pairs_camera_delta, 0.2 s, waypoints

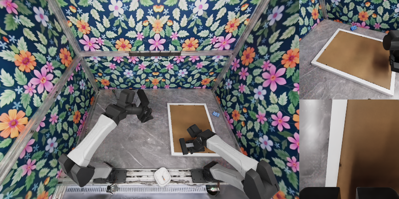R 326 333 825, -3 59 80, -12 -80 59, 0. L 0 86 712, 82 6 57, 36 71 -60, 58. Camera 903, -1 -63 -78

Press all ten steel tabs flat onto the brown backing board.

R: position x=-55 y=+1 z=-11 rotation rx=+1.0 ry=+3.2 rz=+8.0 | L: position x=+0 y=+0 z=+0 rotation rx=-0.1 ry=-0.1 rz=+0.0
